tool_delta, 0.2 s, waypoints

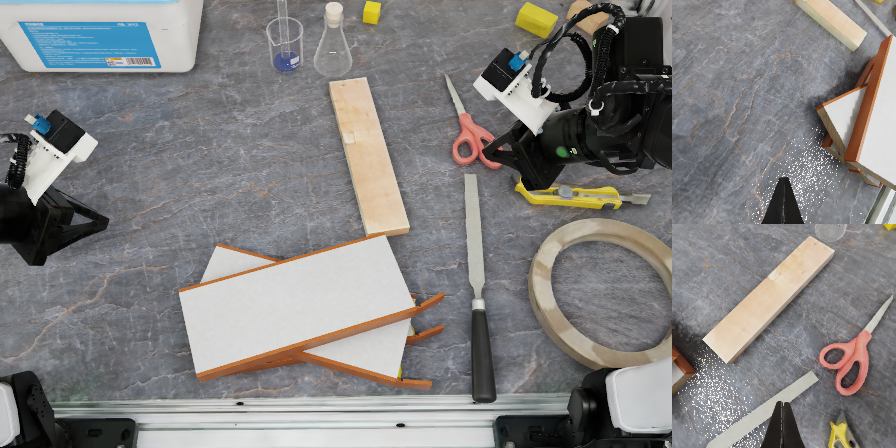R 206 598 451, -54 75 38, 61 5 79, 0. L -265 605 349, 60 72 34, 69 -27 -67, 0. Camera 727, 2 87 50, 100 -2 0

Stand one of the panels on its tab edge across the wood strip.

R494438502544487481501 L464582497457483514501
